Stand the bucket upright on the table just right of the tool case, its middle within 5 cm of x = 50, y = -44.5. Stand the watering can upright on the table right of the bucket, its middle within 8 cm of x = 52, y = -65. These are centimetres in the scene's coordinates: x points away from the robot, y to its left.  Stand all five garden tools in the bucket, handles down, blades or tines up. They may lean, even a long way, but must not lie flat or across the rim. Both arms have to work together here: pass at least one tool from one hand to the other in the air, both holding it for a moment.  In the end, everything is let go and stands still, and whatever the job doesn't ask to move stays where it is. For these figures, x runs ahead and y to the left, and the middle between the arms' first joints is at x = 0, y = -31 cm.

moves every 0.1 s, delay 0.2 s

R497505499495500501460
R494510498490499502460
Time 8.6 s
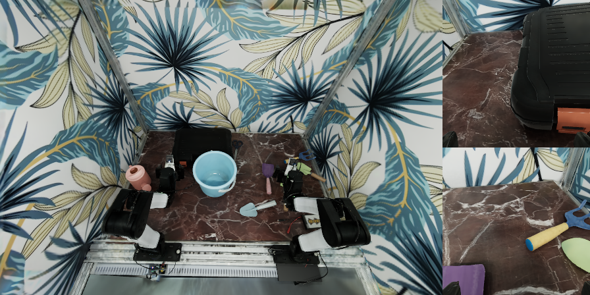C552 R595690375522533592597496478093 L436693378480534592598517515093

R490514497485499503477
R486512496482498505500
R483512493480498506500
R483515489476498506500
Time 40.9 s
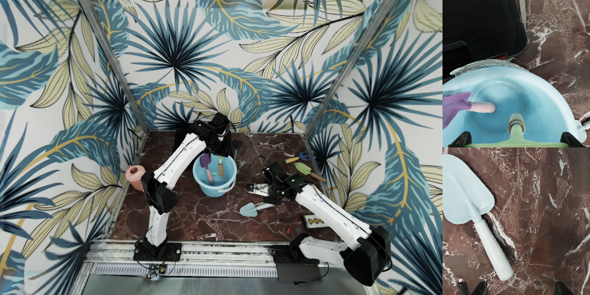C552 R561688333491597520507480598052 L505659373520592534594492468071

R507524488487481503500 L492502508505500507490
R509525488487484503500 L492500506504500506490
R508524488488486502500 L493501504503500505490
R506520487489488502500 L493501503502499505490
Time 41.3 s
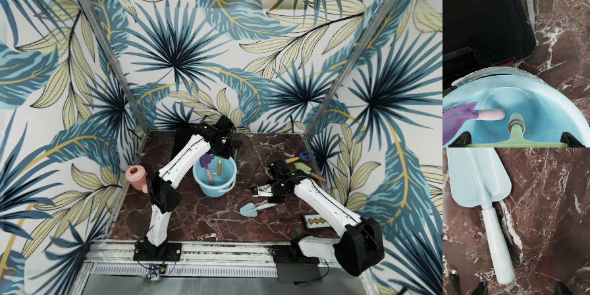C552 R564694333487599510492489599052 L504660375516592536594496467071

R504517487490490503500 L494501502502499504490
R504516487490492503500 L496501501
R504516486490493502500 L498501500
R504515486490493502500
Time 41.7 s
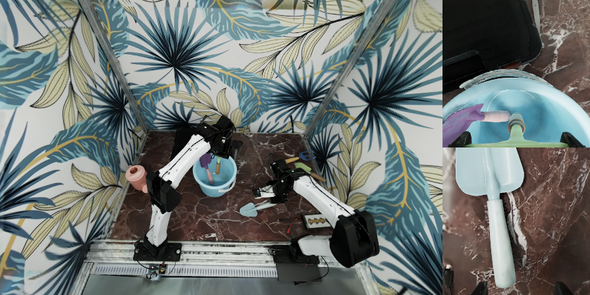C552 R566697333486599505485493599052 L503661375513592538595500467071

R504515486490494502500
R503514486491495502500
R501511486492496502500
R500509486493497502500
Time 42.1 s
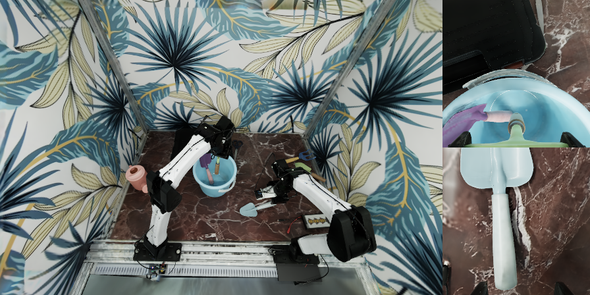C552 R567699333486599501480496598052 L503661376512592538595501467071

R499508486493498502500
R500508486493499502500
R500508486493500502500
R500506488493500502500
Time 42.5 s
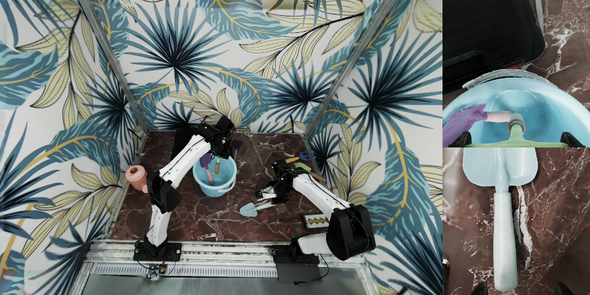C552 R567700332485599500478497597052 L503661376512592538595501467071

R499503491495500501500
R500501494497500501500
R500500495
R501500497
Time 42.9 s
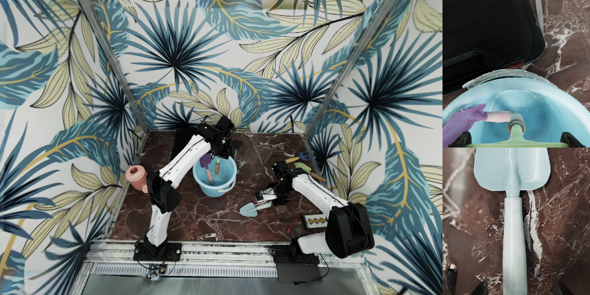C552 R567702330484599496477501597052 L503661376512592538595501467071

hold
hold
hold
hold
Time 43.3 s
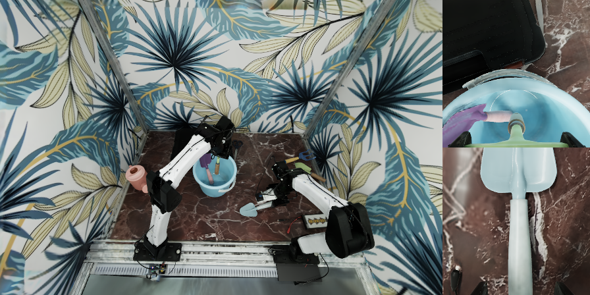C552 R567702329484598494478502597052 L503661376512592538595501467071

R496513501 L500512505498501498490
R492526501 L499524510496502497490
R491534502501500499500 L499534511496502497490
R489535506 L498536511498502498490
R490528511504500500500 L499532510
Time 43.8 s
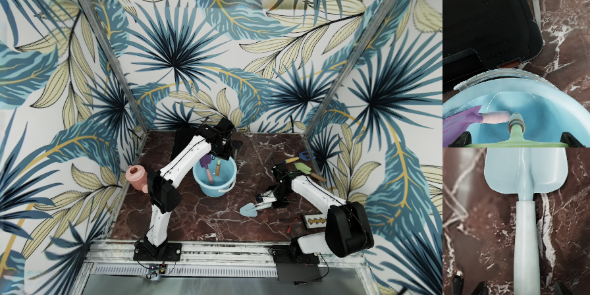C552 R567708327484598491477505597052 L503666376514593534594499466071

R491524512505501501500 L500524509502501497490
R493515512505501501500 L501514509504501496490
R494508510505501501500 L500508509505500496490
R495503509504501500492 L499498508505500496490
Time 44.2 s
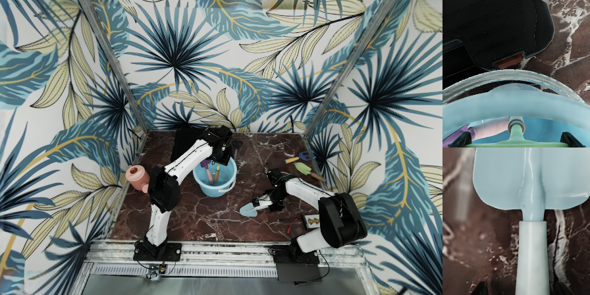C552 R565716327484598492477505597052 L503680376513594530594499465071

R496502506503500500492 L498493507504500497490
R497502505502500500495 L497493506503500498490
R497502504 L496494505502500498490
R498502503 L495494504
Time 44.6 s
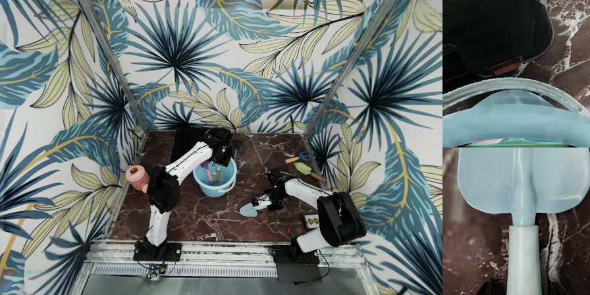C552 R565716328484598494477503597045 L504681377514593533593498464071

R499502502 L495494504
R500502501500501499460 L495495503502499499518
R501501500500500499460 L497495501502499499518
R501501500500500499478 L499495501502500500516
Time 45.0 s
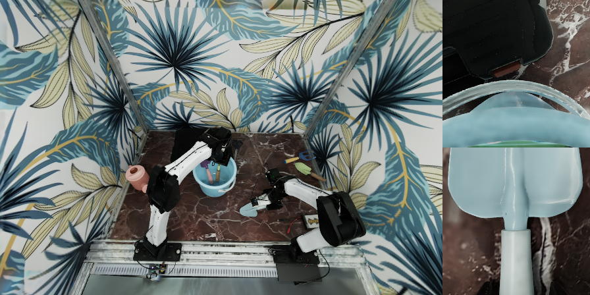C552 R564716329484598495477501597022 L503680378516593533593497464079

R501500500500500499480 L499498501
R501500500500500499480 L499502501
R501500500500500499480 L499503501
R501490500 L499492502
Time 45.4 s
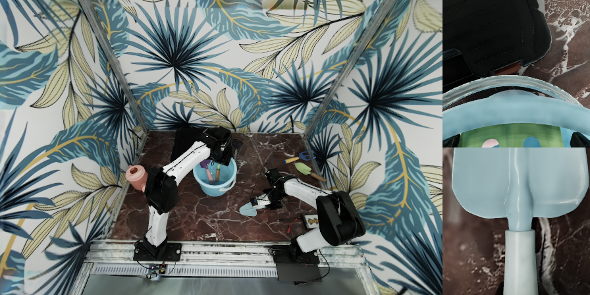C552 R564716329484599494477502597021 L503677378517592535593496464087

R500480500 L499481503
R497465502500501503490 L500465502500499500500
R493452505501503506490 L500459501499498499500
R486443509501506511490 L499461491495496495500
R481441507499508515483 L498467481492493492500
R475442506496510520483 L499473469489491487460
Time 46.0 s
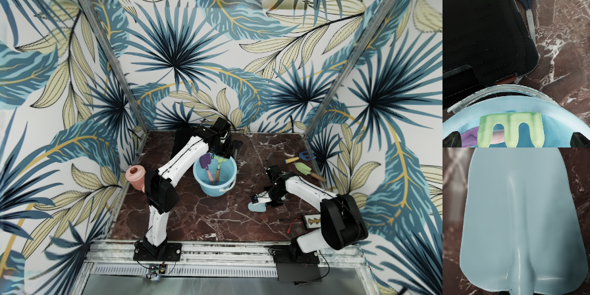C552 R562705332481598497479499598018 L504658380522588542593493465087

R472441505495511523483 L502472463489490483460
R470440506495512524490 L505464457491489479478
R468438507496512526490 L508458453492488477500
R468437508496512526490 L514462448491489476500
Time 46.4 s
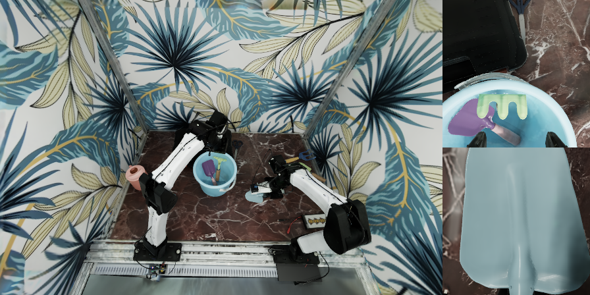C552 R555690337464593498489498599018 L503648372532586540594477475048

R469436509496512527490 L520468445489489476500
R473441508496510525490 L524480448488492478500
R477450506496508522490 L523486458490493481500
R482459504496506518490 L520491469491494485500
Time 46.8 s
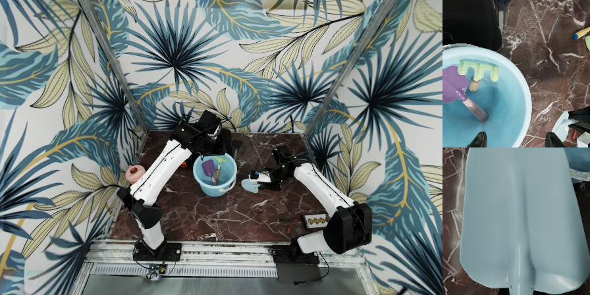C552 R547675341446584502500498600018 L505636356546580539589456486047

R485465504497505515490 L518494476492494488500
R488473503498503512490 L515496484494496491500
R490475504499503511490 L513499486494497492500
R491476504499503511490 L512499487495498493500
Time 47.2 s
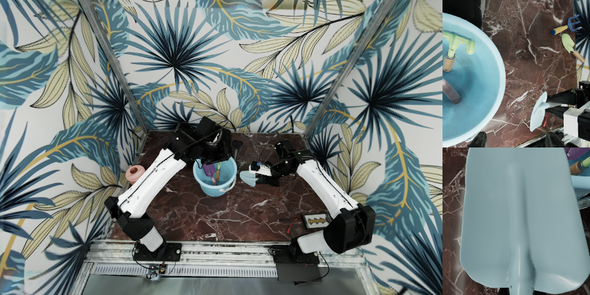C552 R544668342439579502505501600018 L508634349551577538585447493047

R491475505500502511490 L513499486496499493500
R492475505500502511490 L513499486496499494500
R492476505500502510490 L512498487496499494500
R492477505500502510490 L512498489496499494500
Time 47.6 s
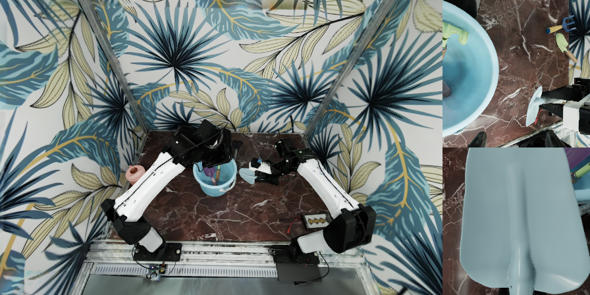C552 R542665343435576503507502600018 L510633346554575538582443496047

R492476505500502510490 L511500489496499494500
R493478504501501509490 L510501490496500495500
R494481504501501508490 L509500492497500496500
R496483503501500507490 L509499494498501497500
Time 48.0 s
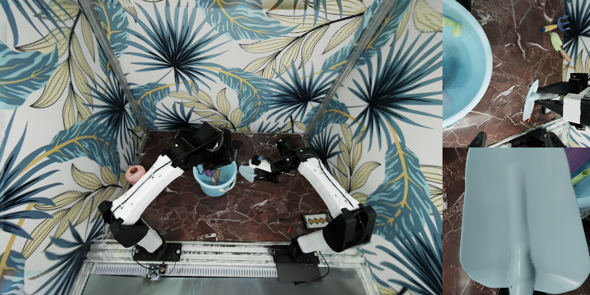C552 R541663343433574503509504600018 L511633345556574538580440499047

R496484503501500506490 L508500494498501498500
R496484503502500506490 L507501494498501498500
R497485502502500506490 L507501495498501499500
R497487502502500506490 L505501496
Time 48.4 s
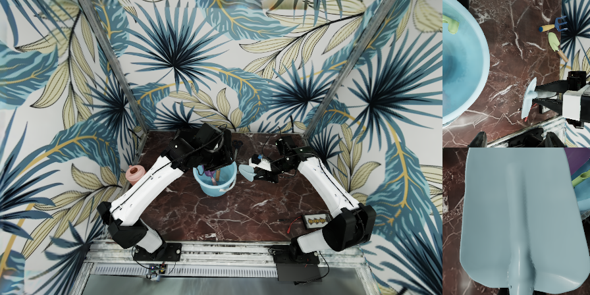C552 R541662344432573503509504600018 L512633344557573537579439499047

R498490501501500504490 L504501497
R499493500 L502501499
R499496499
hold
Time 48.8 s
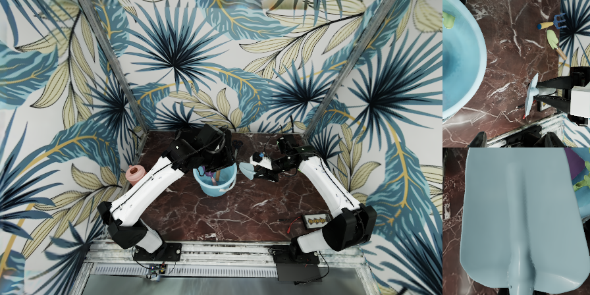C552 R540659344429570503509504600018 L513633343557573536579439499047

hold
hold
L508505502504505498500
L515509503509509497500
L523516507512511496500
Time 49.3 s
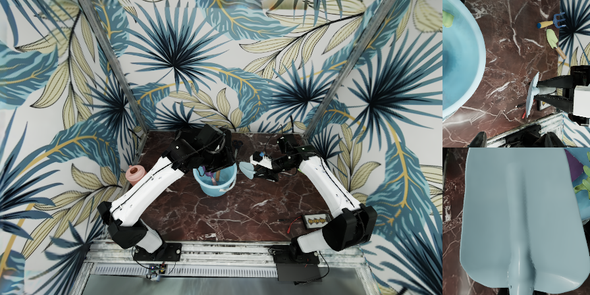C552 R540659344428570503509504600018 L513633343558573536579438499047

L529515510514512495500
L530509514513509494500
R501502500 L528507516511506495500
R501502500 L525506516508504496500
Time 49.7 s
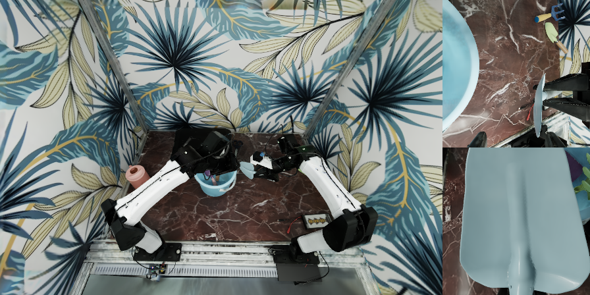C552 R540659344428570504509504600018 L520642344562570535577438488047

R501502500 L522513515505503499500
R501502500 L514512511503502500488
R501502500 L508508507503501500488
R501502500 L504504504503501500494
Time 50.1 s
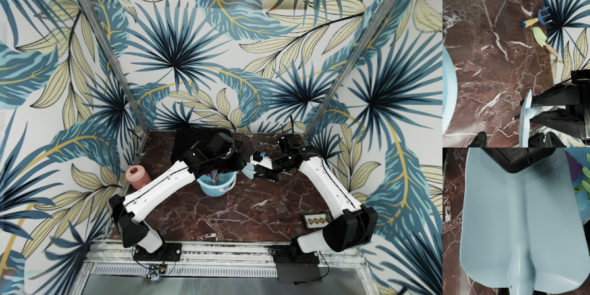C552 R540659344428570504509504600018 L526644348566566536574435483042

R501502500 L502504502
L501504502
L501504501
L500502501502501501487
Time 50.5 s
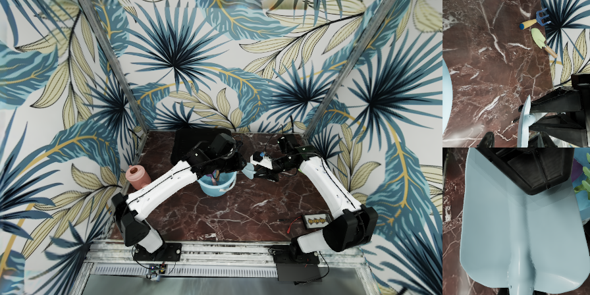C552 R540659344428570504509504600018 L527645348566565537574435482036

L500500501501501501487
L500501501500500501493
hold
hold
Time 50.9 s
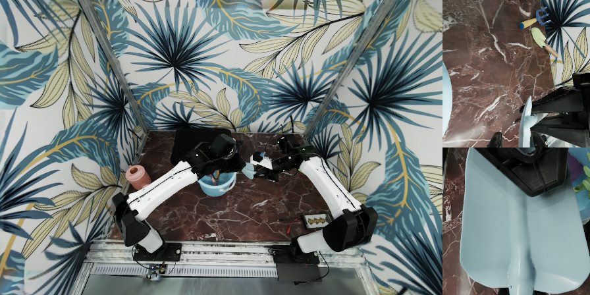C552 R540659344428570504509504600018 L527645348567565537574436480023

hold
L500500501500500501477
L500501500500500501477
L499500500500500500493
L497501501
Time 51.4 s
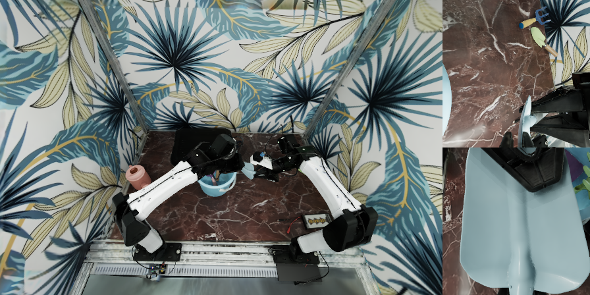C552 R540659344428570504509504600018 L528644348567564537573435479002

L497501501
L497501501
L497501500
L498501500
R500500500501500500535 L499501499
R500500500501500500535 L498501499
R500500501501500500527
R500500501 L502497501
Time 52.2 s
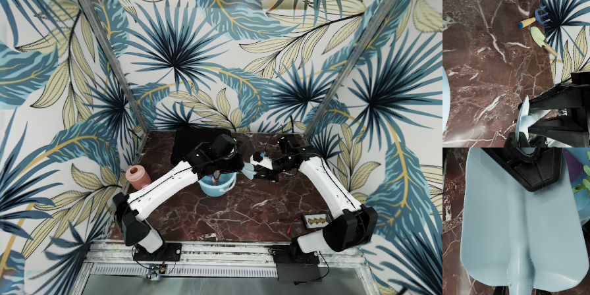C552 R540659344429570503509504600050 L527646348565567536575437481002

L503495501
L504495501
L503495502
R508492500 L503495501
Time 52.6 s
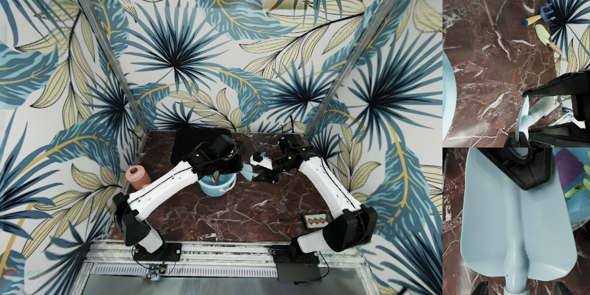C552 R540659344429570504509504600051 L527646348565567536575437481002

R516484499 L502496501
R527475499500500499500 L502498501
R532469497500500499500
R525477495
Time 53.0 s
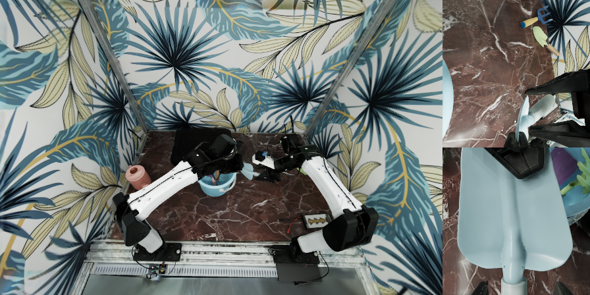C552 R545656346429570507511501599051 L528645348566565537574436480002

R527494496495501496500 L493498500500498502499
R531506500493504494500 L486496502500497505499
R534509505494506492500 L481494502500495506499
R538514509496508490500 L472490504500494508499
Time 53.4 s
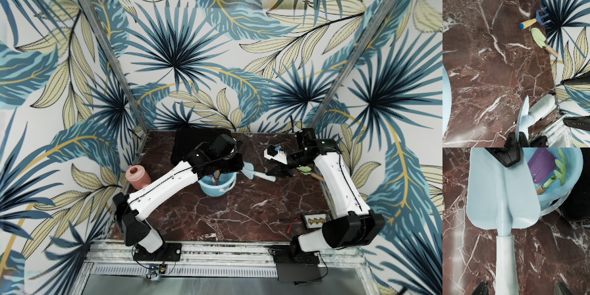C552 R555650346432572511515499599051 L527645348566566537575436480002

R537518511497509489500 L466487506501492509499
R538521512497510488500 L461485506501491511499
R538525514496510488500 L457485504501490512499
R539528516496510487500 L453485502501490514499
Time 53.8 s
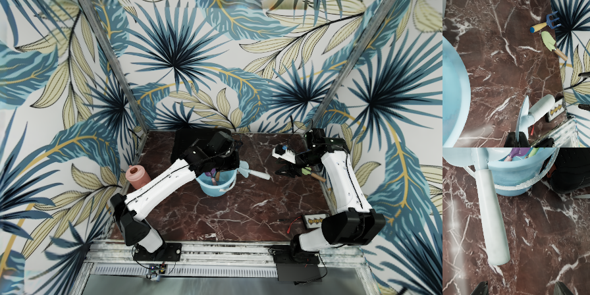C552 R567653350441579518527498596051 L521643351559570541580442484002

R540529517496510487500 L449487502501489515499
R528523513497506491500 L460490499501492512499
R529522513497507491500 L460492498500492512499
R531523513497507491500 L459493498500491513499
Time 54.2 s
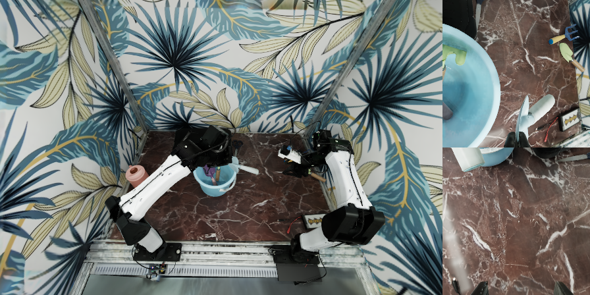C552 R580660354454586522537496593051 L509639353546575547587452491002

R538527515497509490500 L454491500500489515499
R529522512497507492500 L464493500501492512499
R529522512497507492500 L467499499499492513499
R531523513497507491500 L468506499497492515499
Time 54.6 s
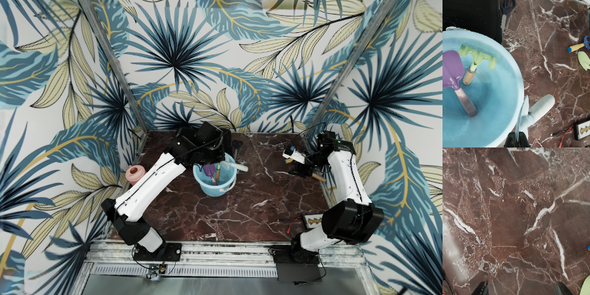C552 R589665357462589525544494590051 L501636354537577552591459497002

R538527515497509490500 L466507501497490517499
R529523512496507492500 L473507502497492514499
R530523512497508492500 L476514502496492515499
R532523512497509491500 L478518502495492516499
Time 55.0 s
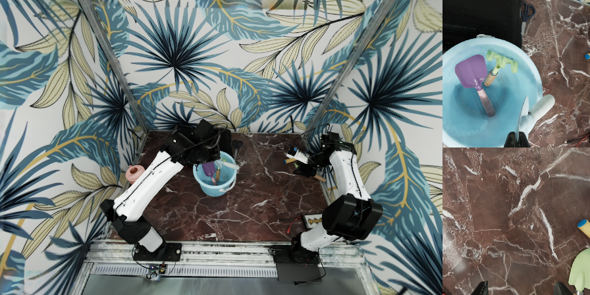C552 R599671360473593526550490586051 L494637355524581553595470503002

R539527514497511490500 L477520503495491518499
R530523511497508493500 L481515501496493514499
R531523511497508493500 L483516500496492514499
R533524511498509492500 L483518500495492515499
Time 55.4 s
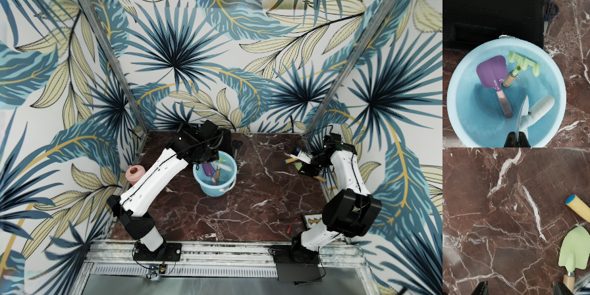C552 R608677363483595527556487582051 L491642357511585551598482508002

R539527513497510490500 L483523501494491517499
R530524510497508492500 L486518500495492514499
R531524511498508492500 L487517498496493514499
R533524511498509491500 L487516497496493515499
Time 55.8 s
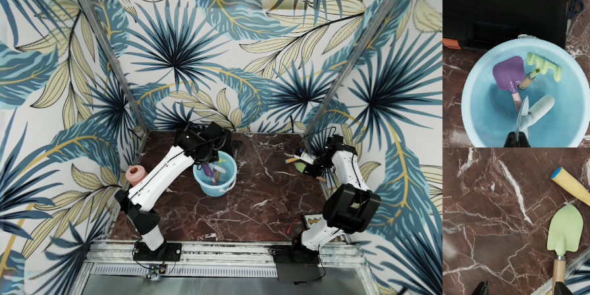C552 R617682365492596527561483578051 L489647358500588548599493513002

R540528512498511490500 L487520497496492516499
R531524509497509492500 L488517497496493514499
R530525509498509492500 L487515497496494513499
R529523509499509492500 L486513496496494513499
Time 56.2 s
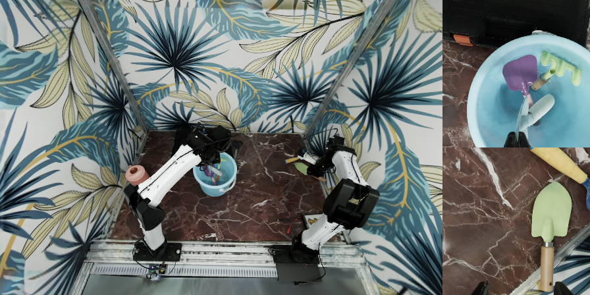C552 R627688368503596526566478572051 L488653359489589545598503518002

R531525509498509492500 L487514496496494514499
R529525507498509493500 L488514495496495513499
R525522507498507494500 L489508495498496511499
R520517506499506494500 L489502494499496508499
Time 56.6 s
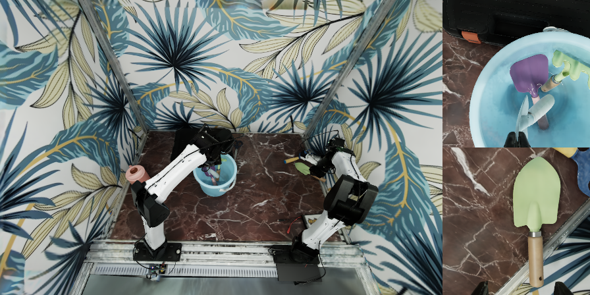C552 R635693370512596525569473567051 L488657360482589543597510520002

R517516505499505495500 L489501494499497508499
R514515504498505496500 L489501494498497507499
R513516503498505497500 L490501494498498507499
R512516502498505498500 L490501494498498507499
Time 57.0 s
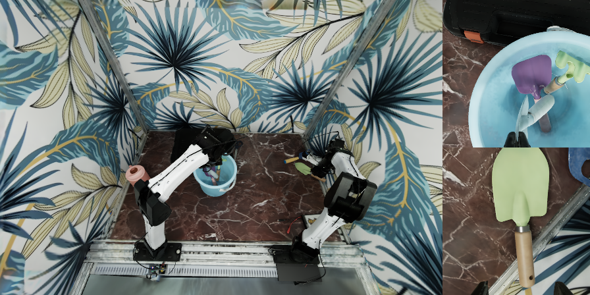C552 R639695371517595526570470565051 L487657360481588543597511522002

R512515502498504498500 L491501495498498506499
R511514502498504498500 L494500496499499504499
R508514501498503498500 L496499498
R506512501498503499500 L498499499
